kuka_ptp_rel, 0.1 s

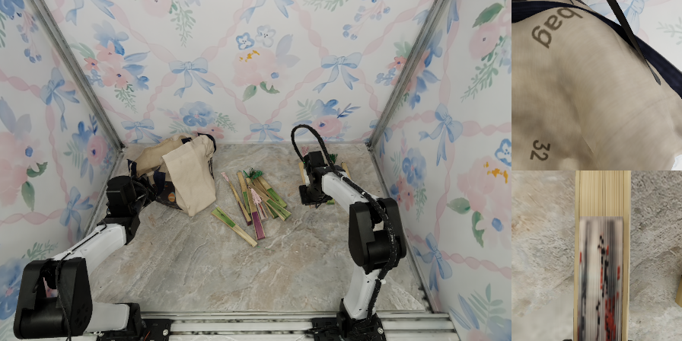R joints 10 107 78 -43 6 2, 410 -248 64, 31 -4 -95, 12 -99 9, 28. L joints 3 80 39 22 -4 -117, 426 330 178, 94 10 -33, 25 47 85, 7. Camera -120 -40 889, 63 0 -78, -1 -100 0

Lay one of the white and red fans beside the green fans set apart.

R: PTP_REL {A1 -1.51, A2 2.02, A3 1.70, A4 0.17, A5 -0.65, A6 0.10}
R: GRIP(0.0)
L: GRIP(0.0)
